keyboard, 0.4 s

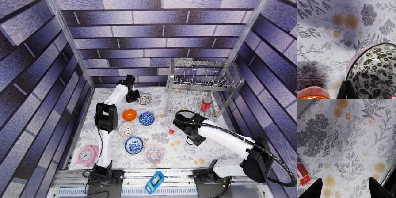R 279 746 325, 39 89 24, 56 -2 -83, 70. L -97 772 631, 28 92 28, 94 -32 13, 3. Camera 884, 0 77 64, 100 1 0

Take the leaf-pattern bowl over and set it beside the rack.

R> d55 f2 s9 i1 e9 l5 z12 L> a1 f17 s3 k1 x3
